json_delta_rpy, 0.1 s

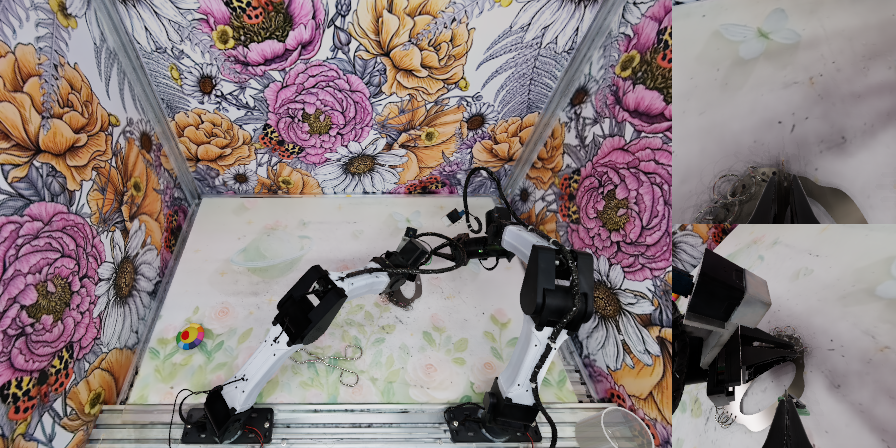R 421 -237 101, 27 80 -53, 73 -53 -44, 1. L 441 -154 31, 70 -29 -65, -39 -92 -1, 10. Camera -138 58 886, 65 0 -76, 0 -100 0

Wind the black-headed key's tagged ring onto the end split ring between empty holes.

{"right": {"grip": 0.00}, "left": {"position": {"x": 1.0, "y": -0.1, "z": -1.1}, "grip": 0.10}}
